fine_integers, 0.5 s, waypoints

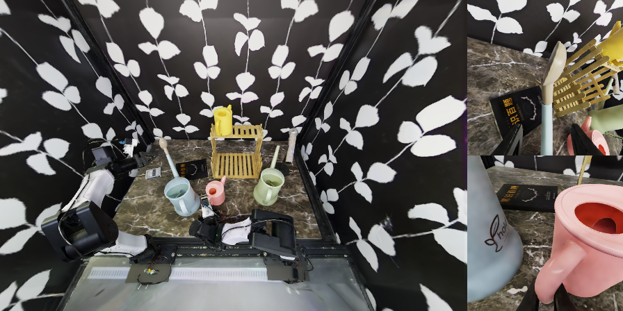R 207 70 68, 88 27 -39, 30 -95 1, 17. L 396 350 244, 72 -60 -35, -31 -72 62, 50. Camera -55 -58 799, 64 -1 -77, 0 -100 1
20747,7044,6801,-24675,-3860,-16395,1653,39552,35037,24394,21035,219,11122,5007

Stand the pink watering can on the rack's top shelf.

29455,-707,24634,-24526,-3472,-16566,0,39550,35036,24386,21035,217,11126,5014
